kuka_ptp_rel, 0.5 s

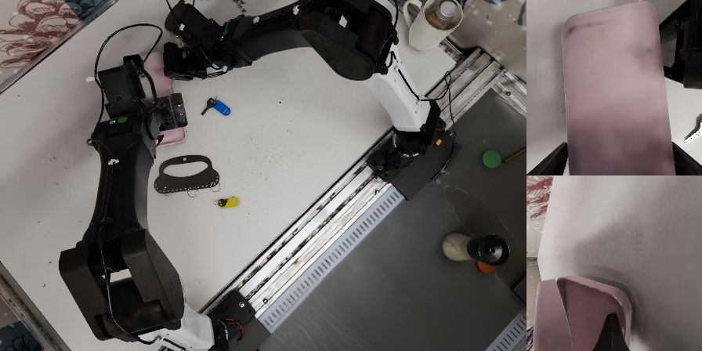R joints 25 133 87 4 -16 64, 509 -9 19, 52 56 -65, -29 -60 -75, 0. L joints -27 117 83 -26 2 4, 434 67 59, 42 -25 -87, -53 -85 -1, 93. Camera 86 73 770, 11 -11 -99, -69 -73 0

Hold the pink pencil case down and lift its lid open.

R: PTP_REL {A1 -0.42, A2 -0.09, A3 0.04, A4 0.33, A5 -0.20, A6 -0.43}
L: PTP_REL {A1 -1.30, A2 0.66, A3 -4.62, A4 6.88, A5 -8.63, A6 5.08}
